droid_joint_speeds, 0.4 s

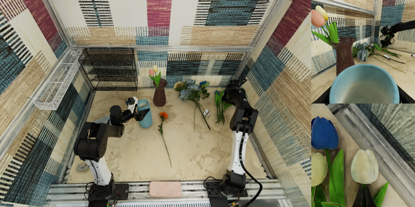R joints -16 152 137 -46 12 21, 585 -510 16, 37 -33 -87, -64 -77 1, 4. L joints -7 104 42 63 48 -1, 423 126 189, 57 -82 0, -82 -57 1, 77. Camera -115 65 884, 62 -1 -78, -2 -100 0

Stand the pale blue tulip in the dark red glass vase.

[0.01, -0.30, -0.34, 0.53, 0.16, -0.12, 1.00, 0.00, 0.00, 0.00, 0.00, 0.00, 0.00, 0.62]
